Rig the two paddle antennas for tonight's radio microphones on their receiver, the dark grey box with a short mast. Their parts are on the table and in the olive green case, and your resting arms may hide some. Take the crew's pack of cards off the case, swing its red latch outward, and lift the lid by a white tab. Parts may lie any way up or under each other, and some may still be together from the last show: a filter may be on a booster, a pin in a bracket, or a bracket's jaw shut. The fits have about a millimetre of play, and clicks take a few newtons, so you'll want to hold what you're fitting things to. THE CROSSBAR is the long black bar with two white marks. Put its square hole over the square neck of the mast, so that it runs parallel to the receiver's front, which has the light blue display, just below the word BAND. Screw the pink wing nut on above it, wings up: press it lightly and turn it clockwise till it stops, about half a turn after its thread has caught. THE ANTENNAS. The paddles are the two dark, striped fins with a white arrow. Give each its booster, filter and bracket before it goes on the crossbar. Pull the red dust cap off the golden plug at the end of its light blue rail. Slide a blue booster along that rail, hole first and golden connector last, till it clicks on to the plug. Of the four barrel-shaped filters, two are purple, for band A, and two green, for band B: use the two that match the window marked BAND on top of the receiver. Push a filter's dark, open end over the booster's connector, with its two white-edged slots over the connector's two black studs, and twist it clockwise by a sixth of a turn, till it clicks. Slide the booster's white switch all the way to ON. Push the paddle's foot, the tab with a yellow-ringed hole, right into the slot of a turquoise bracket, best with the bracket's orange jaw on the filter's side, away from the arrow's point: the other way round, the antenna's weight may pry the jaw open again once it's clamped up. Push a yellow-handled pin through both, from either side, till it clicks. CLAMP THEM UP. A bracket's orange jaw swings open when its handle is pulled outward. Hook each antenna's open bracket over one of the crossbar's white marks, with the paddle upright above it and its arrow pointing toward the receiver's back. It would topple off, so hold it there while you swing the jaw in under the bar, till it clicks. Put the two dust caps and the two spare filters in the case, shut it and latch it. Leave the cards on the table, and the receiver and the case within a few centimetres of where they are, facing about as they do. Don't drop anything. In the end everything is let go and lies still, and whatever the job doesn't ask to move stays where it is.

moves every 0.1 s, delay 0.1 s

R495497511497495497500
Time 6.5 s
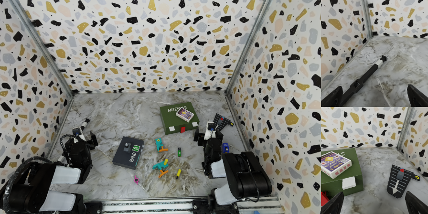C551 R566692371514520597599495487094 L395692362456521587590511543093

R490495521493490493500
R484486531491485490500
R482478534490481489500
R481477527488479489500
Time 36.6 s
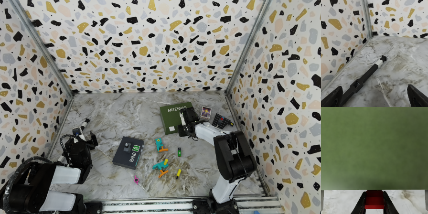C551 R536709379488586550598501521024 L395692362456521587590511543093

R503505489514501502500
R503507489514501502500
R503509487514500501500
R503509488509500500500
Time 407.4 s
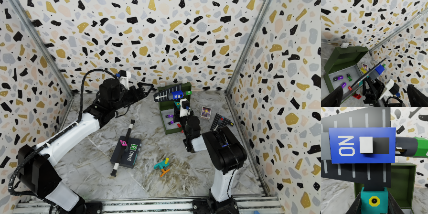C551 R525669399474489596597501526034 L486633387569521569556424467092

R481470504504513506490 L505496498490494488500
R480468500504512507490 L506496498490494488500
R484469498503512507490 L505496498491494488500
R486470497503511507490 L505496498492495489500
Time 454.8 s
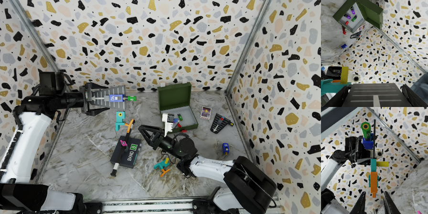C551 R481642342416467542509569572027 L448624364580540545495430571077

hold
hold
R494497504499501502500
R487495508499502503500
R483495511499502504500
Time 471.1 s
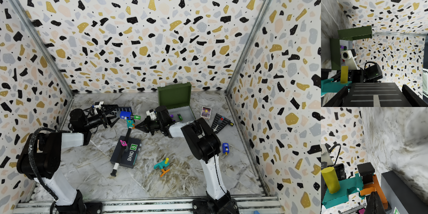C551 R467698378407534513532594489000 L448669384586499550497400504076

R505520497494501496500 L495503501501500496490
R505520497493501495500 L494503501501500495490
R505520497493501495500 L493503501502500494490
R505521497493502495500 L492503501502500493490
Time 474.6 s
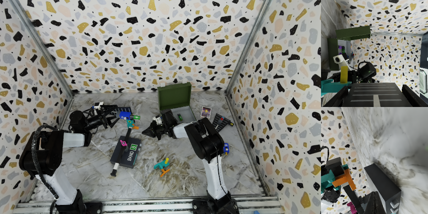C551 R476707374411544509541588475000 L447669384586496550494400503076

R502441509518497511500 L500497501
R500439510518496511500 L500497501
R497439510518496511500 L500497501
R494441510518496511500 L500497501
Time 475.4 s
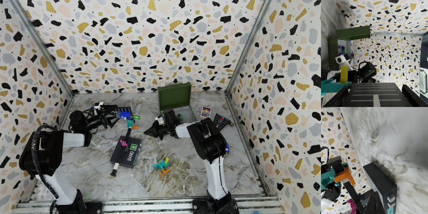C551 R479706374411544509540588475000 L447669383586496550494400503076

R494454510516497509500 L500497501
R495469509512498507500 L500497501
R496483507508499504500 L500497501
R497493505504500502500 L500497501
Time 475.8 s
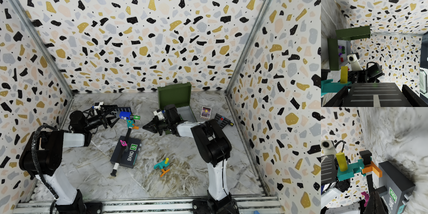C551 R478694375407535511534593487000 L447669384586496550494400503076

R499497503 L500497501
R499499503 L500497501
L500497501
L500497501
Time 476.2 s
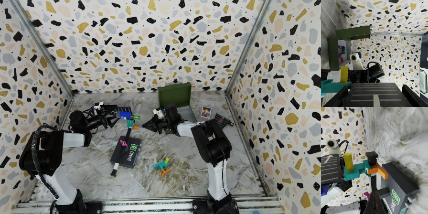C551 R477692376406533512532594490000 L447669384586496550494400502076

R500503500 L500497501
R501503500 L500497501
R501503500 L500497501
R501503500 L500497501
R501503500 L500497501
R500503500 L500497501
R500503500 L500497501
R501503500 L500498501
R501503500 L500500501500500500490
R501503500 L500500501500500500518
R500503500 L500501501500500500518
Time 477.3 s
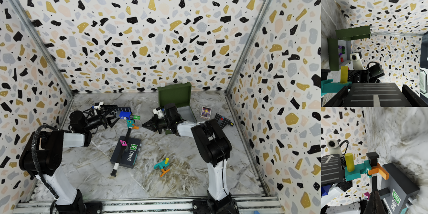C551 R477692376406533512532594491000 L447669384586496550494400502077

R501503500 L500500501500500500516
R501503500 L501493500
R500503500 L502492499
R500502500 L502492499
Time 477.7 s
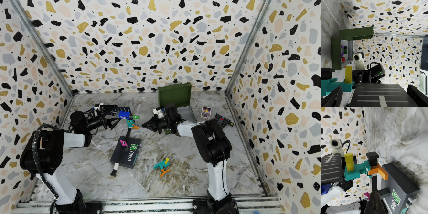C551 R477692377406533512532594490000 L447671384586497551494400505093

R500502500 L501492500
L501492500
L501492500
L501493499
L501493500
L501493500
L501493500
L501493500
L501493500
L501494500
L501494500
L500494500
L499494500
L499495500
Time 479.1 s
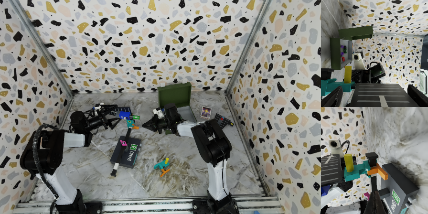C551 R477692377407533512532594490000 L447671384586497550494400505093

L499495500
L499495500
L499495500
L499495501
L499496501
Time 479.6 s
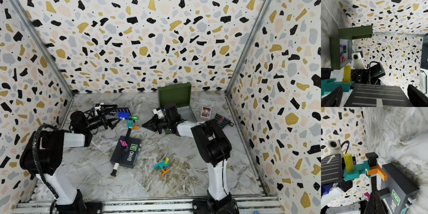C551 R477692377407533512532594490000 L447670383587497550494400504093

L499497501
hold
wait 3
R513498497501500500534 L489502495
R526496494501500500534 L478504489
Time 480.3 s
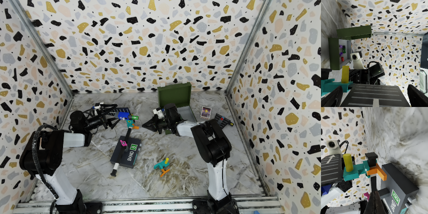C551 R477693377407534512532594490006 L447670383587496550494400503093

R538497487507497498521 L471504482
R543492479514493497500 L467507477499500500500
R532485478517491499500 L476507478
R524485475520489499500 L484498473502502501500
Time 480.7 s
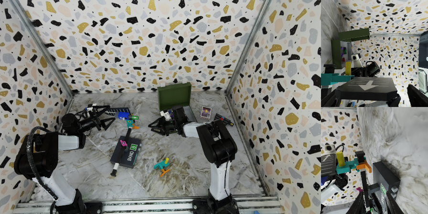C551 R489696375408537515536593492033 L438668380585495552494400500093

R520490473521488499500 L489489467505502501500
R518494474519488498500 L491485467506501501500
R518493475520488498500 L494482467508500502500
R518493475522488498500 L497482467508499502500
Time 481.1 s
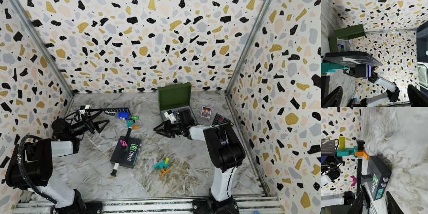C551 R496696370409538514539591510033 L434662371586492550496400491093

R516493474520488499500 L499487470507499502500
R516495473520488499500 L500486469508499502500
R516495474521488499500 L502487469508498502500
R515496475519489499500 L503491471506498502500
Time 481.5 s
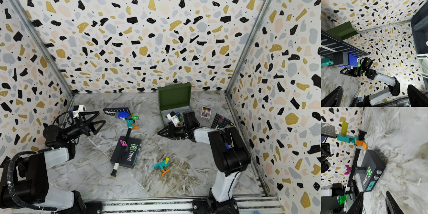C551 R501697365409539513541586529033 L434653361586488550500403476093

R515496474520488499500 L511490473508497501460
R516497474521487499500 L517492477510497499460
R515497474519488499500 L517497483508496498460
R515498473519488499500 L525499493507494496477
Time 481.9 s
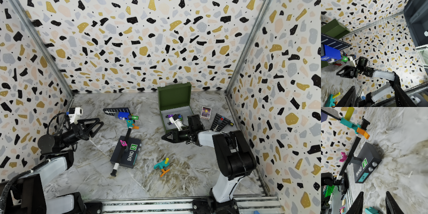C551 R507698360409540513541578548033 L439645350587483547502407462050

R516498472520488499500 L530499500507492494487
R514498473518488499500 L529504506504491494500
R515499472518488499500 L527513514499488496500
R515499471518487499500 L528519518497486498500
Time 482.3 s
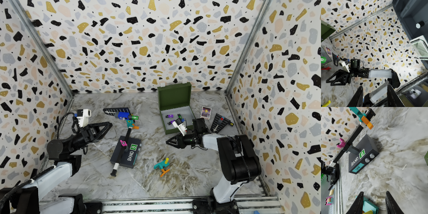C551 R512700355410542513540565564033 L451641345587473542497413451032

R514500471516488500500 L527522518495487500500
R514499470517488500500 L527529518494486503500
R513499469518488500500 L527535519493485506500
R512498470516488501500 L526537517493487508500
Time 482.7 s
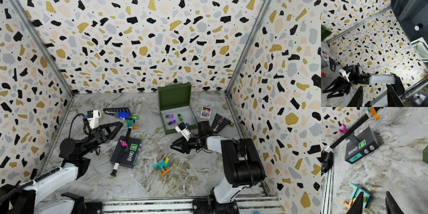C551 R518702350411544513537551578033 L463642345584471546498414449032

R511498469517488501500 L527542515493487511500
R510498468517488501500 L527543512494487513500
R508498468515488502500 L526541509495489514500
R505498468516488502500 L526542506496489516500
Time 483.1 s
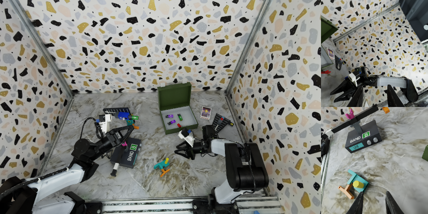C551 R523703345412545513531535588033 L474649345583478551506413451032

R502499468516488502500 L525543504497489518500
R500499469515489503500 L524540502498491517500
R490500474512491504500 L523540499500492519500
R481503479511492504500 L523540497502492521500
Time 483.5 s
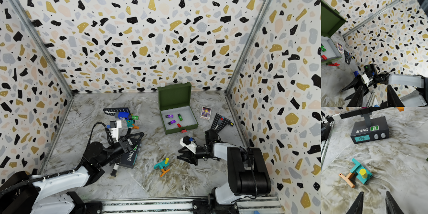C551 R525705339412546513523518596033 L483658342584489554520414453032

R478503482509493505500 L521537495502493521500
R483498489506495505500 L520540492504494523500
R491494496503499504500 L518543490505494525500
R495493497501500504500 L514540491505495523500
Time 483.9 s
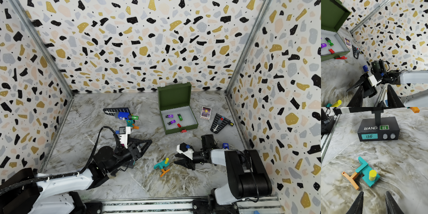C551 R520707335411544512517509598033 L491665336584501555534420450032

R496495493498499504500 L512542489506495525500
R496497491497499503500 L511542487508496526500
R496497490496498503500 L508536491507496522500
R497497490497498503500 L506538490508498524500
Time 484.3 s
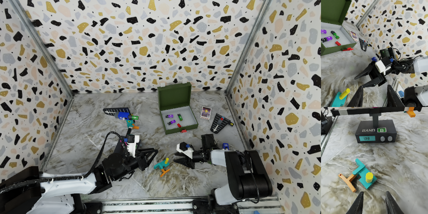C551 R520707336411544513518507598033 L496673329583513555548431445032

R498497493498499503500 L504539489510498526500
R498498494498499503500 L503542486512500529500
R499499496 L501545484513502531500
L493548494513502532500
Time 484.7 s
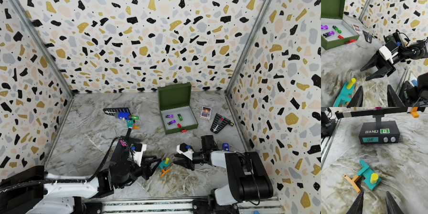C551 R519706334410542512517509598033 L499681323580524555558447438032

L488549501512503532500
L482551506511505533500
L479552506509508533500
L482543505506506526500
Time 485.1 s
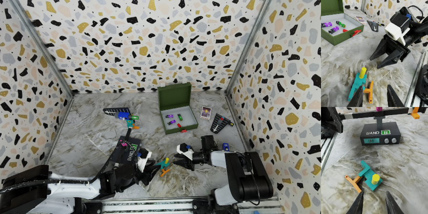C551 R519706333409541511516510598033 L497690322576537554565471430032

L481543502504508525500
L482543499502509523500
L480543499501508523500
L482540497500507520500
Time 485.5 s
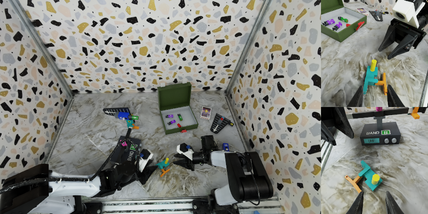C551 R519706333409541511516510598033 L494696324572546552564486424032

L484539496500506518500
L485537497499506516500
L485537498498505515500
L485535498498504514500
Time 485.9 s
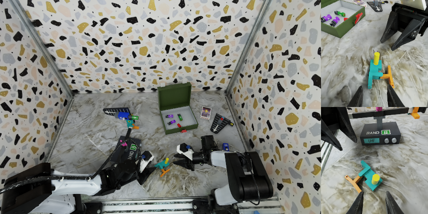C551 R519706333409541511516510598033 L492700324570552550561494421032

L486534497498504514500
L486534497498504514500
L486532497498503513500
L487529497498502511500
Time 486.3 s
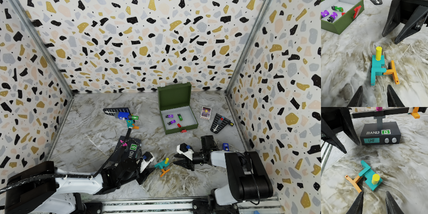C551 R519706333409541511516510598033 L491704325568555548559498419032

L488525497497502509500
L488523497497501509500
L488522497497501508500
L489522497497500508500
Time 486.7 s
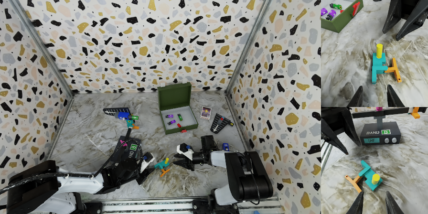C551 R519706333409541511516510598033 L490705325567557547558500418032

L489521497497500508500
L489520497497500507500
L491514497498500505500
L495508498
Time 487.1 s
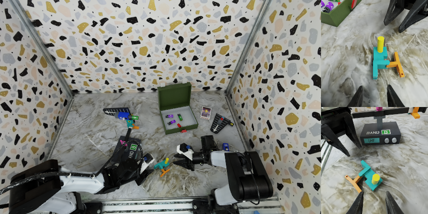C551 R519706333409541511516510598033 L488709324564561546557501418032

L499503499
hold
hold
hold
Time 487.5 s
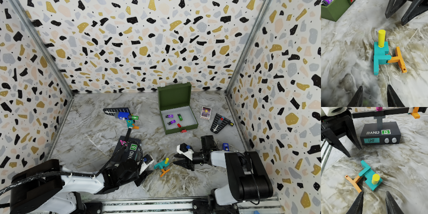C551 R519706333409541511516510598033 L487711324563563545557502418032

hold
L508502504
L516506507
L516503508
L521497511501500495500
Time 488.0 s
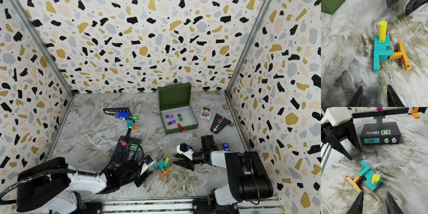C551 R519706333409541511516510598033 L487716324560567544557502418032

L522492512502500492500
L521494511502500493500
L518494511502500494500
L518491511503500493500
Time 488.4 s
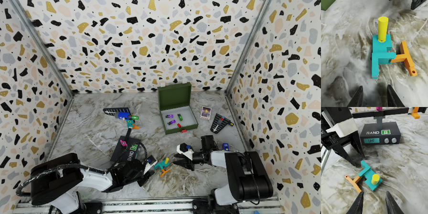C551 R519706333409541511516510598033 L490719325560567543557502418032

L518490512503500493500
L517492511503500494500
L516493511503500494500
L515494511503500495500
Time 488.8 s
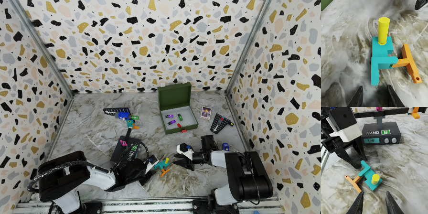C551 R519706333409541511516510598033 L492721326561566543557501418032

L514494510503500495500
L511494508502500496500
L508494506502500497500
L506494505
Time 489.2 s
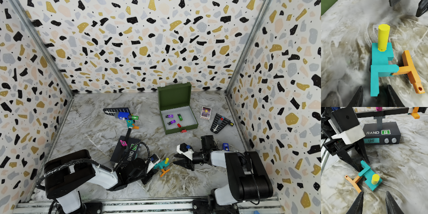C551 R519706333409541511516510598033 L494721328563564544557501418032

L506494505
L506494505501499498468
L506494505501499498468
L505495504501499498488
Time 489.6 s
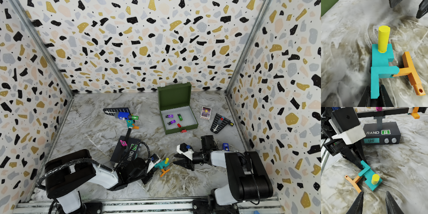C551 R519706333409541511516510598033 L495720328563564544557501418011

L503496502501500498492
L502497501500500499492
L502497501500500499492
L502497501
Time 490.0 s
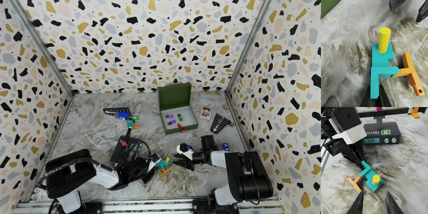C551 R519706333409541511516510598033 L495720329563564544557501418009

L501498501
hold
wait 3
R497501504
R495503507501501500500
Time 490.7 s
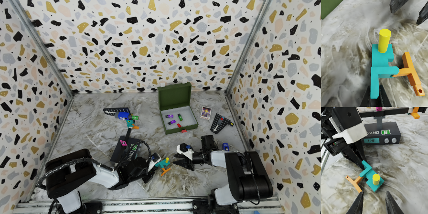C551 R519706333409541511516510598033 L496720329563563544557501418009

R494504508
R493505507502502501500
R493507506502503501500
R493509504501503501500
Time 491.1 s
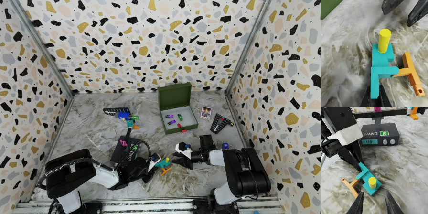C551 R517707336409540511516509598033 L496720329564563544557500418009

R491509503
R489507504
R489506503
R491506501
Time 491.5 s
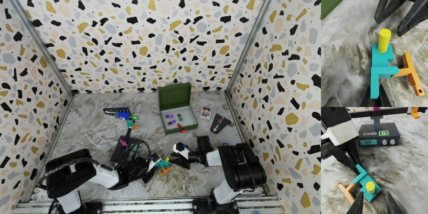C551 R514709336409539512516509598033 L496720329564563544557500418009

R493505500501503499500
R494506498
R493506497
R495506498
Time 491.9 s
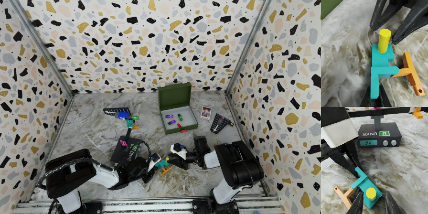C551 R511710336409539512517509598033 L496720329564563544557500418009

R497504499
R499502501
hold
R500503498
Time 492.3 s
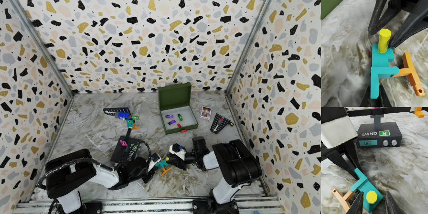C551 R510711336409539513518508598033 L496720329564563544557500418009

R500503497
R500502498
R501501499500501499491
R500500501500500500491
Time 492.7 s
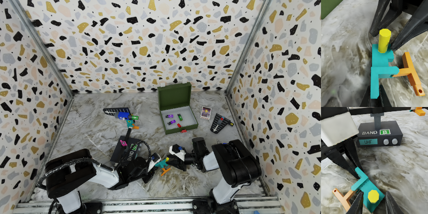C551 R510712336409540514519509598032 L496720329564563544557500418009

R500500500500500500482
R500499500500500500483
R500499500500500500486
R500500500500500500489
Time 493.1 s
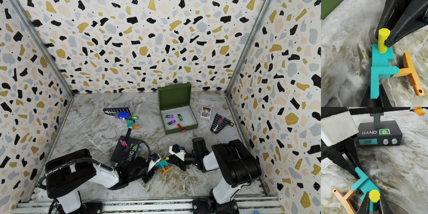C551 R510712336409540514519509598014 L495720329563563544557501418009

R501500500500500500490
R501500500500500500494
R500500500500500500494
R500500500500500500494
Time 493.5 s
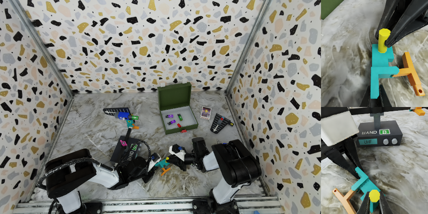C551 R510712336409540514519509598013 L495720329563563545557501418009

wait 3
R501495500
R501491500
R502487500
R501485501
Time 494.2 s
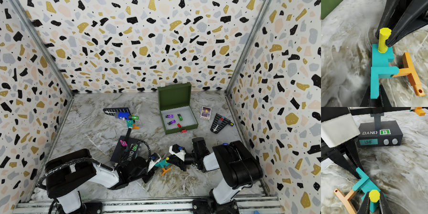C551 R510711335409540514519509598013 L496720329564563544557500418009

R501485502
R501483503
R500485502 L498503500
R499487502501498502490 L497505499
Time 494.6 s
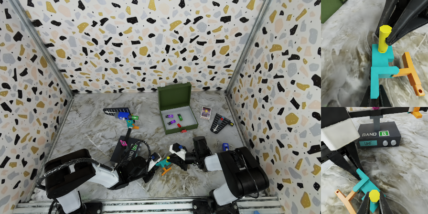C551 R511708335410542515521509597013 L497718329566561544556499417009

R498490501501498502490 L496506499
R498492501501498503490 L496505500
R498492502502498503490 L496504500
R498492502502498503490 L497504500
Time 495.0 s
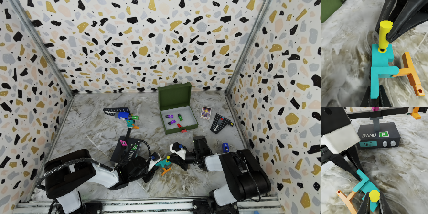C551 R511707335410542515521510597013 L496718329565562544556499417009

R498492502502498503490 L498504500
R499493501501498502490 L498502500
R499495501
R500497501
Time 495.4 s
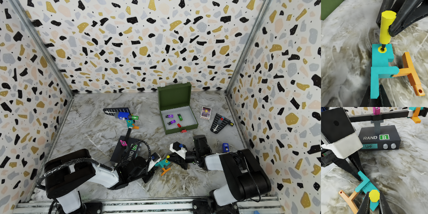C551 R511706336409540514519509598013 L496719329564563544557500418009

R500500500
hold
hold
L501500499500500499522
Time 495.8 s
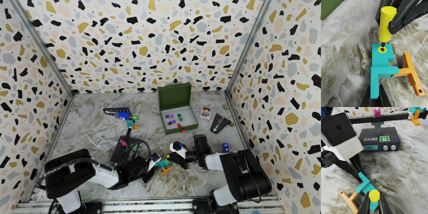C551 R511705336409539513518509598013 L496719329564563544557500418009

L501500499500500499522
L500500500500500499518
hold
hold
